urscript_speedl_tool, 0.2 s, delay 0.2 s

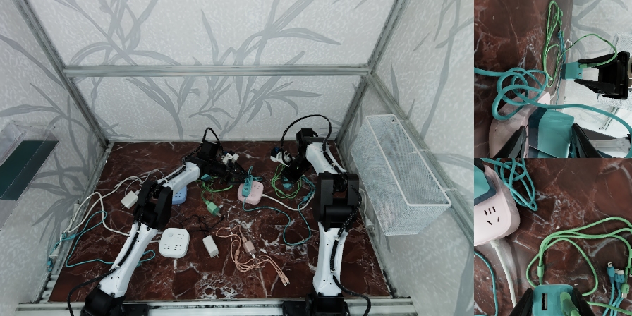R 202 825 585, -28 95 14, 63 7 78, 40. L 30 843 599, 94 33 -12, 34 -94 1, 45. Camera 902, 0 77 64, 100 0 0

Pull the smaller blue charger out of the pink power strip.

speedl(in_tool([-0.042, 0.038, 0.045, -0.05, -0.22, 0.15]), a=5) # right
rq_move(185) # right
speedl(in_tool([-0.001, 0.045, -0.007, -0.09, -0.02, 0.11]), a=5) # left
rq_move(131) # left
